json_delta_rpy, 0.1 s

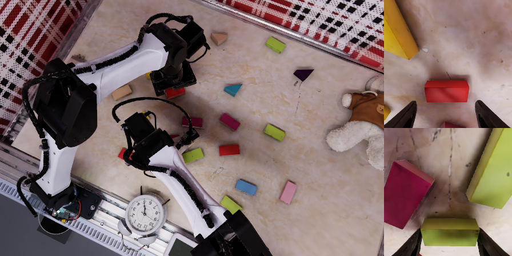R 203 92 19, 0 1 -100, -48 -88 -1, 68. L 415 160 43, 0 0 -100, 71 -71 0, 73. Camera 162 -9 766, 21 9 -97, 42 -91 1

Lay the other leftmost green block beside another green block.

{"right": {"grip": 0.71}, "left": {"grip": 0.78}}
